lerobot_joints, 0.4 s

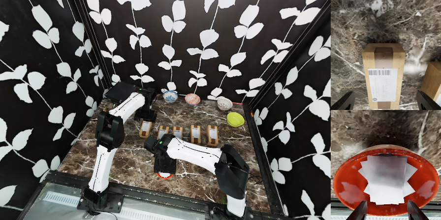R joints 63 114 87 -68 -8 61, 144 14 63, -17 -2 -99, 0 -100 2, 51. L joints -20 132 120 -77 -1 -15, 427 154 77, 1 0 -100, -8 -100 0, 85. Camera -61 19 797, 64 2 -77, 7 -100 3
{"right_j1.pos": 62.9, "right_j2.pos": 113.8, "right_j3.pos": 86.7, "right_j4.pos": -68.4, "right_j5.pos": -7.5, "right_j6.pos": 61.0, "right_grip.pos": 56, "left_j1.pos": -19.9, "left_j2.pos": 132.2, "left_j3.pos": 120.3, "left_j4.pos": -77.0, "left_j5.pos": -0.7, "left_j6.pos": -14.9, "left_grip.pos": 93}

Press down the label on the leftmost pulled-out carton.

{"right_j1.pos": 63.0, "right_j2.pos": 112.4, "right_j3.pos": 89.7, "right_j4.pos": -72.2, "right_j5.pos": -7.5, "right_j6.pos": 61.1, "right_grip.pos": 56, "left_j1.pos": -20.9, "left_j2.pos": 131.4, "left_j3.pos": 117.7, "left_j4.pos": -74.5, "left_j5.pos": -0.4, "left_j6.pos": -16.3, "left_grip.pos": 94}
